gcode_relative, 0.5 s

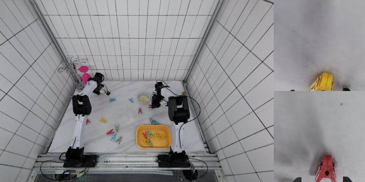R 426 -204 29, 10 29 -95, -99 15 -6, 47. L 588 309 21, 33 25 -91, -90 37 -23, 48. Camera -134 -63 887, 64 0 -77, 0 -100 0

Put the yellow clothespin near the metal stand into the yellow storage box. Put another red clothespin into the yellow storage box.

T1 G91 G1 X-0.5 Y-0.1 Z-1.0 A0.0 B0.0 C0.0 S46.8
T2 G91 G1 X0.5 Y-0.1 Z-0.5 A0.0 B0.0 C0.0 S48.7
